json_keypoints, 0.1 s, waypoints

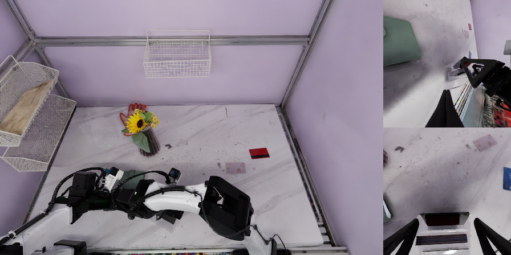R 204 3 80, 49 -31 -82, -49 -87 3, 95. L 198 150 80, 25 -79 -55, -21 -60 77, 0. Camera -115 -65 882, 63 -1 -78, -2 -100 0
{"right": {"points": [144.9, 39.2, 177.4, 231.9, 52.7, 77.7, 175.7, -47.5, 81.4]}, "left": {"points": [167.7, 245.6, 146.8, 195.9, 144.4, 88.0, 200.0, 156.5, 72.6]}}

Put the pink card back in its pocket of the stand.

{"right": {"points": [146.4, 40.6, 180.1, 232.1, 51.5, 81.1, 179.6, -41.6, 83.1]}, "left": {"points": [168.0, 245.0, 147.9, 195.8, 144.3, 88.0, 200.0, 156.6, 72.7]}}
